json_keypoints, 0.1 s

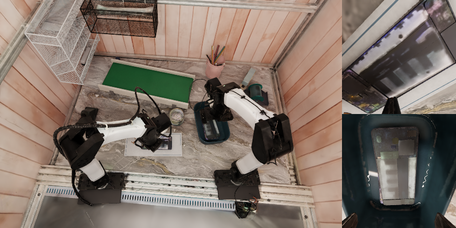R 248 -216 98, -1 -1 -100, 11 -99 0, 92. L 155 83 31, 0 1 -100, -68 -74 0, 1. Camera -151 0 942, 46 -2 -89, -3 -100 0
{"right": {"points": [249.5, -215.4, 217.8, 241.7, -160.3, 97.5, 254.1, -272.1, 98.1]}, "left": {"points": [155.5, 82.0, 150.6, 147.8, 75.4, 30.6, 162.1, 90.9, 30.7]}}

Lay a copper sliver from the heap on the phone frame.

{"right": {"points": [249.4, -215.6, 217.8, 241.6, -160.2, 97.5, 254.0, -272.5, 98.1]}, "left": {"points": [158.8, 84.2, 139.3, 151.2, 77.9, 19.3, 165.3, 92.9, 19.4]}}
